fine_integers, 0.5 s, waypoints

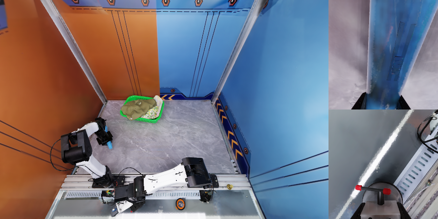R -106 112 90, -22 28 -93, 82 57 -3, 37. L 264 383 26, -3 -2 -100, 65 -76 -1, 34. Camera -128 -64 892, 65 0 -76, 0 -100 -1
-10631,11161,9049,-13059,-24732,-2079,3736,26383,38314,2600,29412,10783,-601,3418

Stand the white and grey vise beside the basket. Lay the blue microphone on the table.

4080,4193,15056,-20088,-19834,-4158,1826,25581,31733,11393,31366,1119,-216,1702
